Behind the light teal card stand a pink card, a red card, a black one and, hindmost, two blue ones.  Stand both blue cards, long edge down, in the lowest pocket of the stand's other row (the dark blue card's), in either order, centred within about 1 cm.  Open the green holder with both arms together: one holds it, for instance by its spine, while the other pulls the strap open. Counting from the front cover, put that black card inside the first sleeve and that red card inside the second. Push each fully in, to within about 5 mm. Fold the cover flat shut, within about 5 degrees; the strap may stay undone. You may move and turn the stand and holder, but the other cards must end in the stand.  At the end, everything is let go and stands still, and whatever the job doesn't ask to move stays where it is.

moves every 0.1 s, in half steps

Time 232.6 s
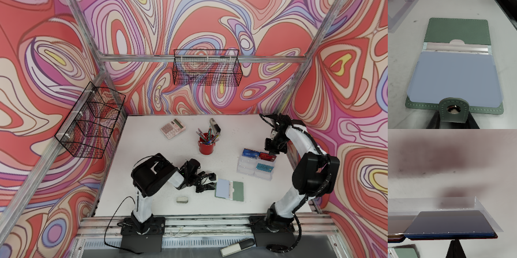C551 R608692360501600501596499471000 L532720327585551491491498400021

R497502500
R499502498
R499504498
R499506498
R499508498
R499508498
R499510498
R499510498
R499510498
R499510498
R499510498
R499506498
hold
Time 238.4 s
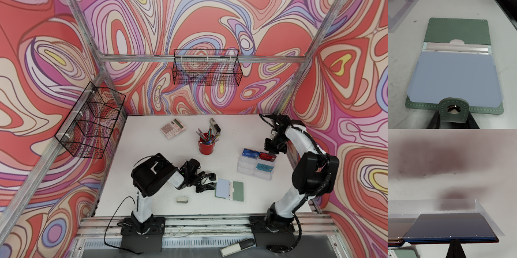C551 R608692361501600502596499471000 L532720327585551491491498400021

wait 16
R499500496
R498500494
R499500493
R498500491
R497500490
R497500487
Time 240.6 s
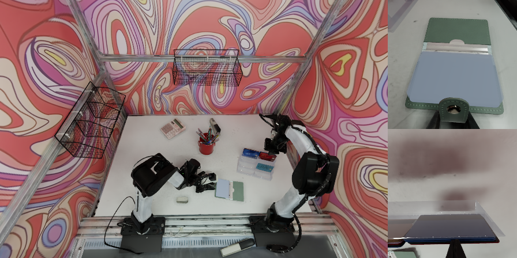C551 R608693361502600503596499471000 L532720327585551491491498400021

R496500485
R496500485
R496500485
R496500485
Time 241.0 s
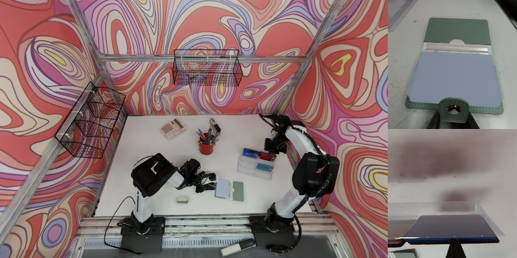C551 R608693361502600504596499471000 L532720327585551491491498400021

R496500485
R496500485
R496500485
R496500485
R496500485
R496500485
R495498484
R495498484
R495498484
R496498482
R495498481
R495498481
R495498481
R495498481
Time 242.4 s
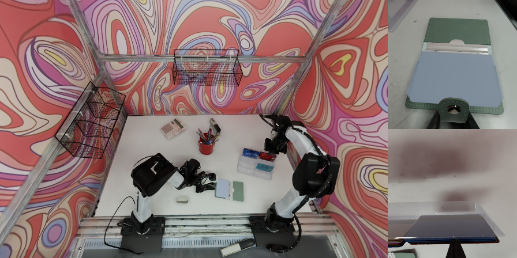C551 R608693361502600504596500471000 L532720327585551491491498400021

R495498481
R495498481
R495498484
R495498484
R495498484
R495498484
R495498484
R496498482
R496496482
R495496484
R495496484
R495496484
R496496482
R496494482
R496494482
R496494482
R496494482
R496494482
R496494482
R495494484
R496494482
R496494482
R495494484
R495494481
R495494481
R495494481
R495494481
R495494481
R494494479
R494494479
R496492478
R496492478
R494492479
R494494479
R494494479
R496492478
R496492478
R495492481
R494494479
R495492481
R495492481
R496494478
R496494478
R494494476
R494494476
R494494476493500501500
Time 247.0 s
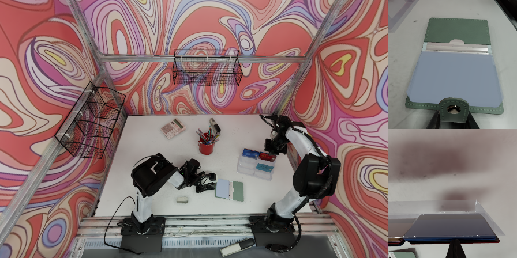C551 R608692361502600505596500471000 L532720327585551491491498400021

R493494475493500501500
R493494475493500501500
R495494474493500501500
R495494474493500501500
R494494472493500501500
R495494474493500501500
R495494474493500501500
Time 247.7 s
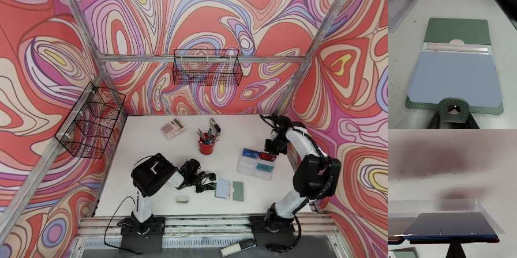C551 R608692360502600505596500471000 L532720327585551491491498400021

R494494476493500501500
R494494476493500501500
R494494476493500501500
R494494476493500501500
R494494476493500501500
R496494475493500501500
R495494474493500501500
R494494472493500501500
R494494472493500501500
R494494472493500501500
R494494472493500501500
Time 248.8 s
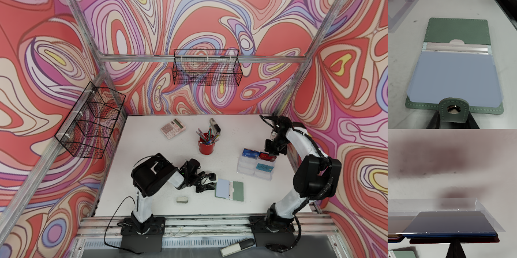C551 R607692359502600505596500471000 L532720327585551491491498400021

R494494472493500501500
R494494472493500501500
R494496472493500501500
R495496474493500501500
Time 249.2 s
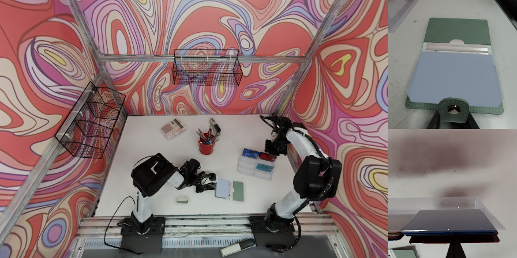C551 R607692359502600505596500471000 L532720327585551491491498400021

R495496474493500501500
R496492475494500499500
R496488475494500499500
R496484475494500499500
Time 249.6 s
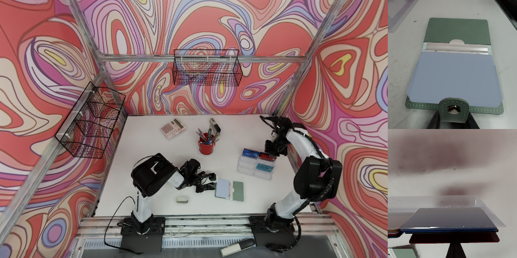C551 R607692358501600504596500471000 L532720327585551491491498400021

R496482478
R495482481490500503540
R496482485485500504540
R498482491484500505540
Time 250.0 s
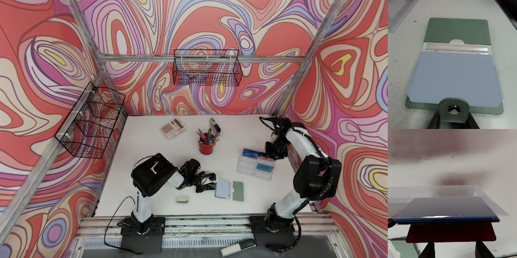C551 R607692355500600497596499471042 L532720327585551491491498400021

R496480501485500504540
R496480501485500507540
R496480498485500507524
R496480498483500508508
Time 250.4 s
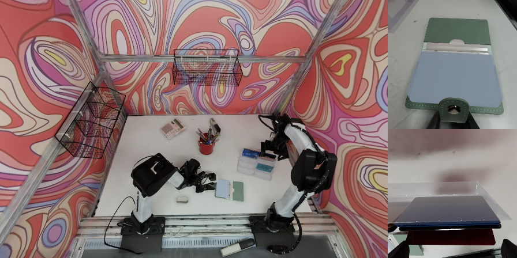C551 R606692356498599488596499471088 L532720327585551491491498400021

R498480497482500506500
R498480497488498504500
R499480496494498502500
R499480496
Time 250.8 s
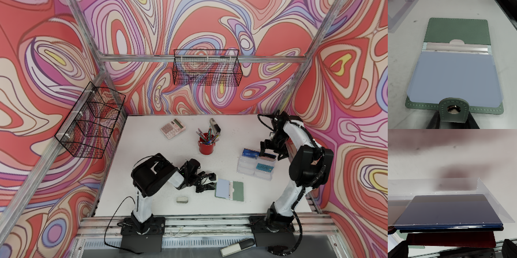C551 R606692356496598482596499471089 L532720327585551491491498400021

R499480496
R499480496
R500482497
R501488502
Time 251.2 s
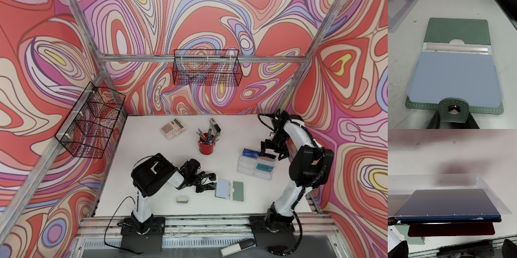C551 R606691355496598480596499471089 L532720327585551491491498400021

R501492502
R501494504
R501496504
R501496504
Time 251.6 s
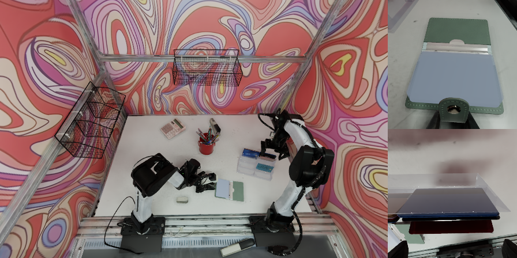C551 R606690355496598481596499472089 L532720327585551491491498400021

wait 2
R498502504
R498504507498502501500
R496508508
R495512509
R496514505
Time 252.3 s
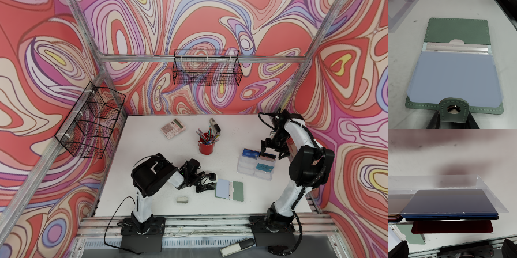C551 R606690356495598481596499471089 L532720327585551491491498400021

R495514504
R495512504
R495510504
R495510504
R497510502
R498510504
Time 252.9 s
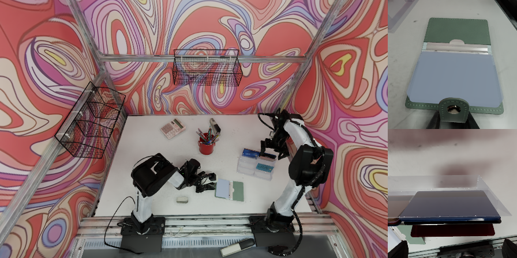C551 R606691356495598480596499471089 L532720327585551491491498400021

R500508503
R500504503
hold
hold
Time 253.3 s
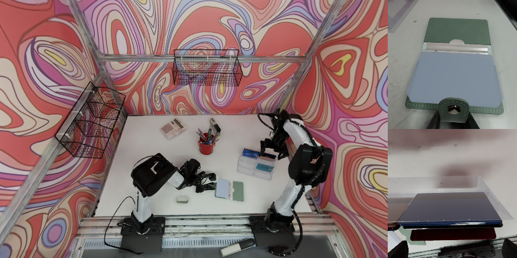C551 R606691356495598480596499471089 L532720327585551491491498400021

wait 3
R498500501
hold
R498500501503500500500
R497500502
R498506504
R498512501
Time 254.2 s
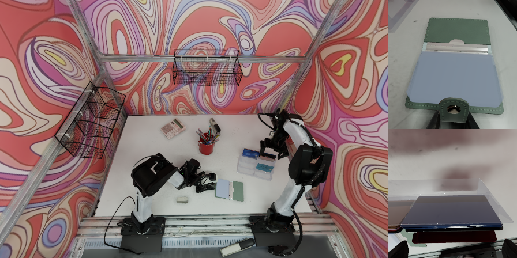C551 R606692357495598482595500470089 L532720327585551491491498400021

R498516501
R499520498
R499522498
R499522498
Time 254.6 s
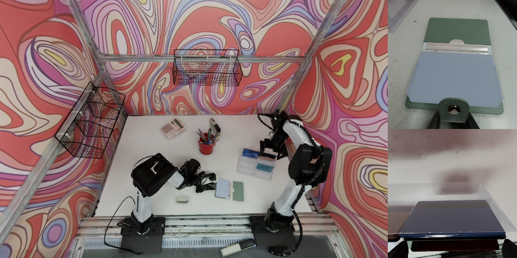C551 R606694358495598482595500470089 L532720327585551491491498400021

R499518498
R499512498
R498510497
R499510496
R499508496
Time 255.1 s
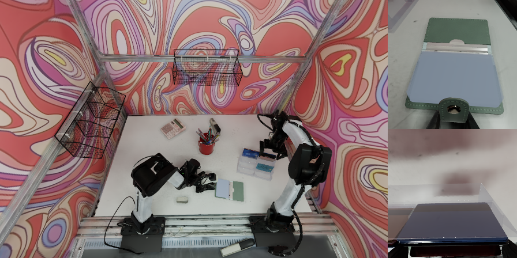C551 R606694358495598482595500470089 L532720327585551491491498400021

R499508496
R499506498
R499504498
hold
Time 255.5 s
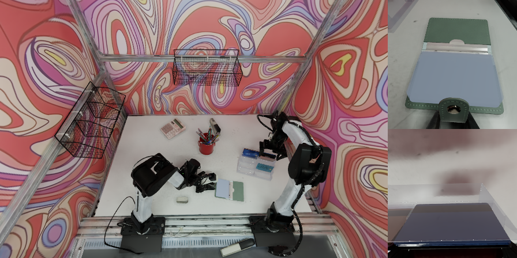C551 R606695357494598482595500470089 L532720327585551491491498400021

hold
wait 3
R499500498
R499500498500498500495
R499500498502498499495
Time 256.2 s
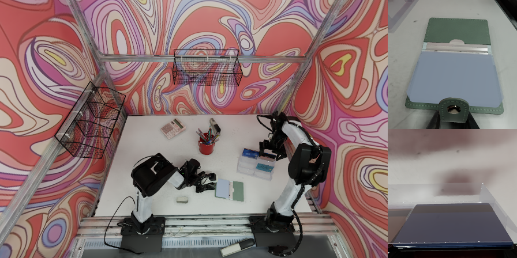C551 R606696357494598481595500470086 L532720327585551491491498400021

R502500499502500499490
R502498499502500499493
R502498499502500499494
R500498500502500499495
R500498500502500499495
R502498499502500499505
hold
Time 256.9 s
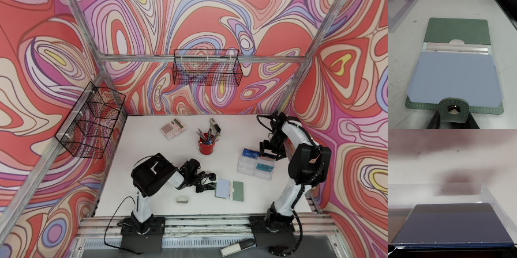C551 R606696357495598481595500470084 L532720327585551491491498400021

hold
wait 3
R499484498504500499500
R498468497506500498500
R498454494510500497500
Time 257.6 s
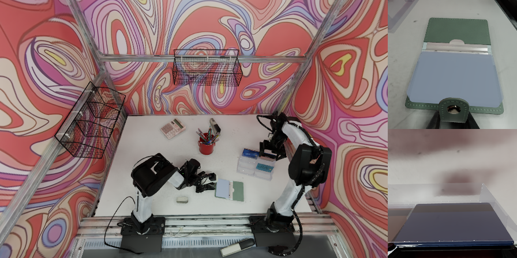C551 R605695357495598483596500471084 L532720327585551491491498400021

R498442494515500496500
R500434490515500496500
R499432488514500495500
R499434488512502496500
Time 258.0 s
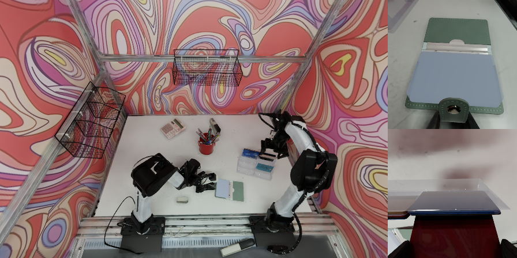C551 R605688356497599490596500471084 L532720327585551491491498400021

R499432493512502496500
R501446494510502497500
R502460496508502497500
R502474496
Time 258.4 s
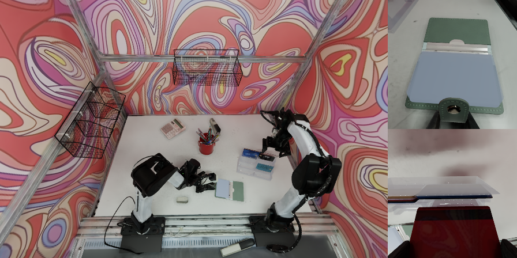C551 R605683355498600494596500471084 L532720327585551491491498400021

R502478499
R502480499
R502480499
R503480500
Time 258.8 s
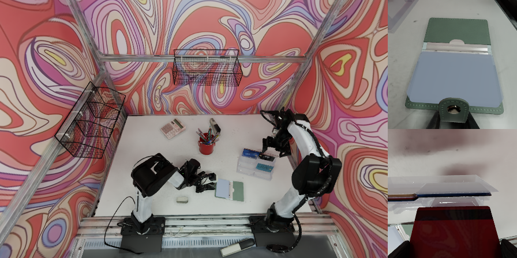C551 R605682355498600494596500471084 L532720327585551491491498400021

R501484502
R500490500
hold
hold
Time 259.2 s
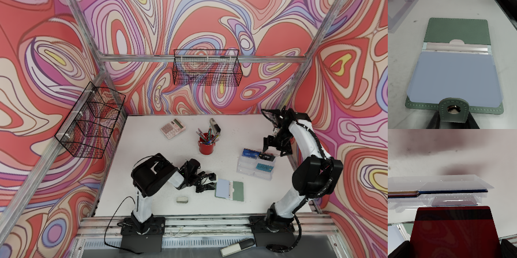C551 R605680355499600495595500470084 L532720327585551491491498400021

hold
hold
R492502483505486509500
R483504462508472517500
R477506444513460523500
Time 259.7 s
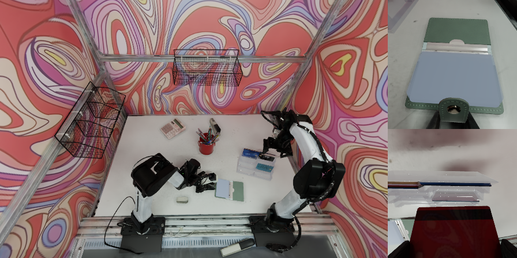C551 R603680351496600496597502476084 L532720327585551491491498400021

R472506441516454528500
R474510447516452531500
R470514452517448532500
R466516453517446532500
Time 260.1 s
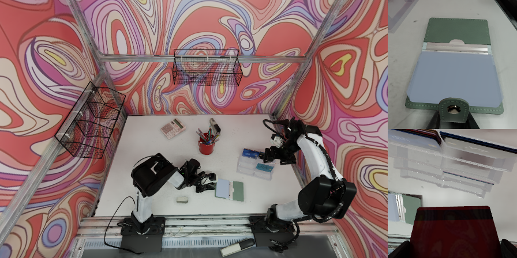C551 R600680340485599501599515497084 L532720327585551491491498400021

R463516453519446534500
R462514454520446535500
R462516454520446535500
R456520453520446535500
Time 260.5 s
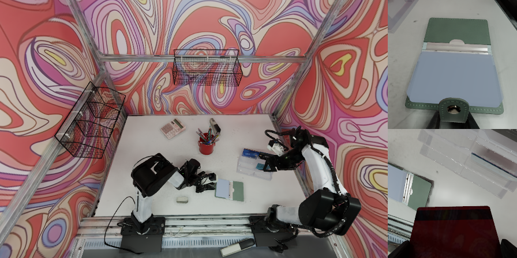C551 R597681332471596505594527521084 L532720327585551491491498400021

R452522454523446536500
R448524456527448535500
R447524458531450534500
R447526461534452534500
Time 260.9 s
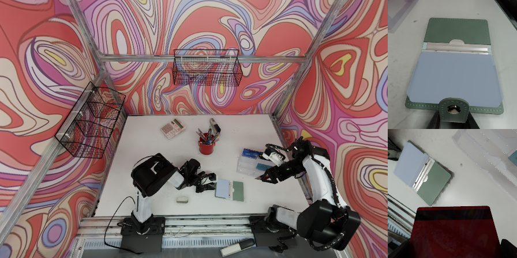C551 R591685323458591507582534545084 L532720327585551491491498400021

R446528466537454535500
R445530472537454535500
R442530474537454535500
R444530480540456535500
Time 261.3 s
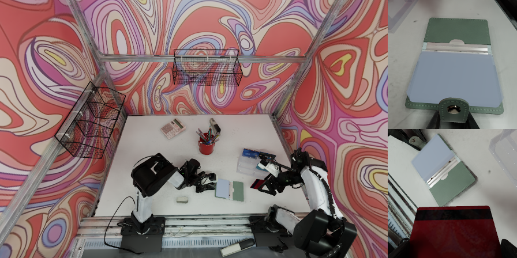C551 R584690316446584509566535567084 L532720327585551491491498400021

R445530485540456535500
R445532492543460535500
R446532499544462534500
R448534508547464534500
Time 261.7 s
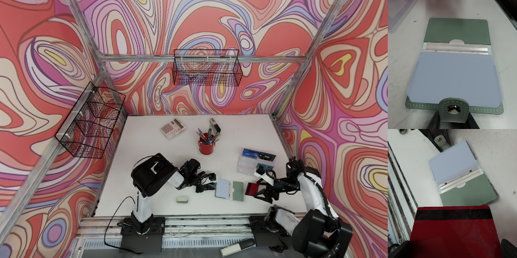C551 R578696313434575510547530583084 L532720327585551491491498400021

R449534516550466532500
R448538525551468534500
R449540532550470535500
R462526529539480528500
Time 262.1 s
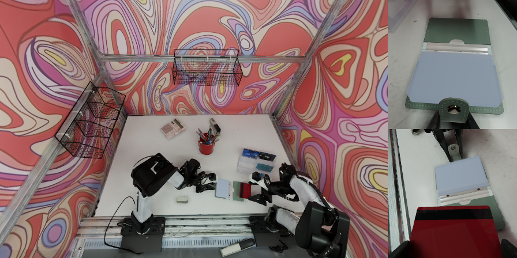C551 R572704315424564512530517594084 L532720327585551491491498400021

R468522530538482526500
R471520528537484525500
R469526519531484527500
R474516512524488522500
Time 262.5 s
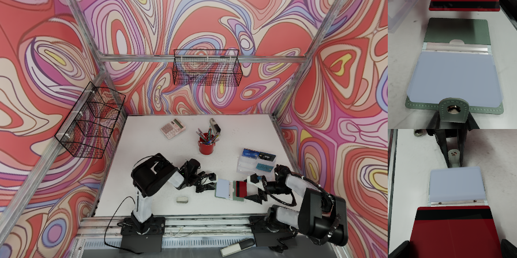C551 R569708318419557514520505598084 L532720327585551491491498400021

R480512510519494518500
R485510507512498516500
R486514498504500515500
R486516495501500514500
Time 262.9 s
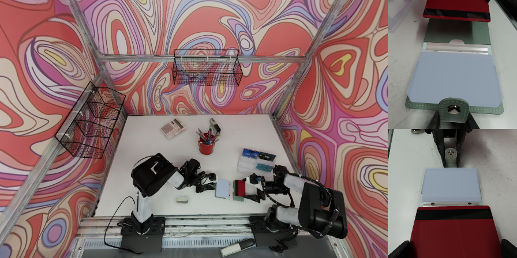C551 R568710320418555516518499598084 L532720327585551491491498400021

R485516494501500514500
R484516492498500514500
R484512492498500514500
R487506493498500514500
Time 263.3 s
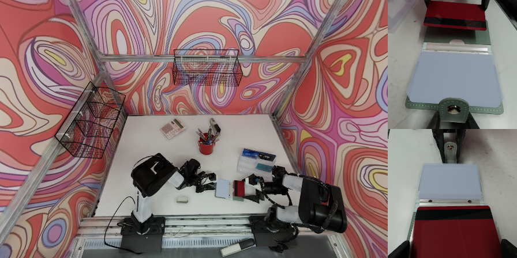C551 R568713321418555516518497598084 L532720327585551491491498400021

R485502491497500515500
R486498488495502514500
R486496488495502514500
R485496487495500514500
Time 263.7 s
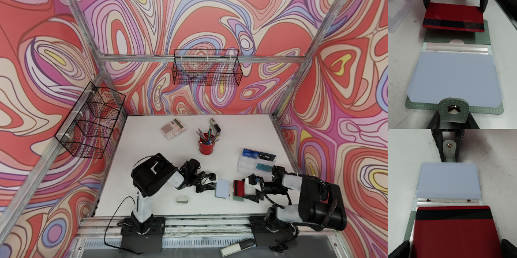C551 R568714321418555517518497598084 L532720327585551491491498400021

R485496487495502514500
R489496489495502514500
R492496493497502510500
R496498498498500507500
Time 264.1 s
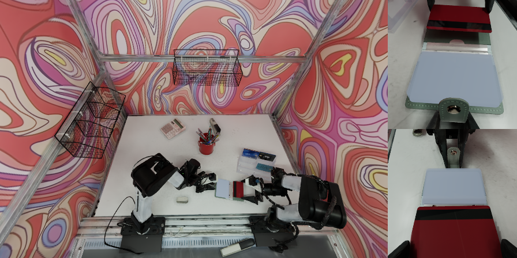C551 R566713319415551516518500598084 L532720327585551491491498400021

hold
hold
hold
hold
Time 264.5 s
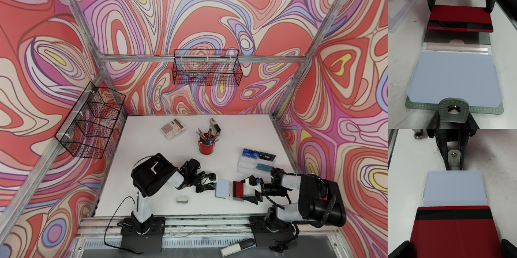C551 R566713319415550515518500598084 L532720327585551491491498400021

hold
R501506502
R501510502500496500500
R500514503500494500500
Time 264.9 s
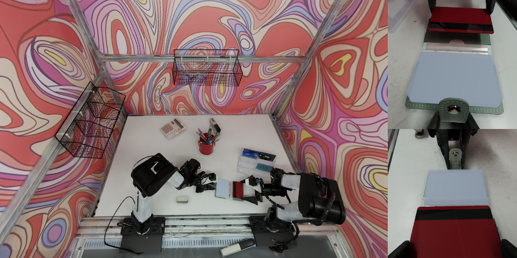C551 R566714319414549514517502599084 L532720327585551491491498400021

R499516506503492500500
R501514512506492501500
R502514516508492501500
R502514516508492501500
